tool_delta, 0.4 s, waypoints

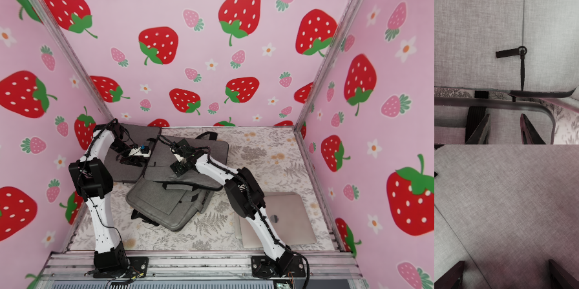R -192 796 520, -43 80 43, 72 1 70, 89. L -406 795 534, 42 91 -3, -6 -1 -100, 34. Camera 879, -2 78 63, 100 2 0

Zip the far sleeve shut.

R491503467499492508501 L507505496500500487501
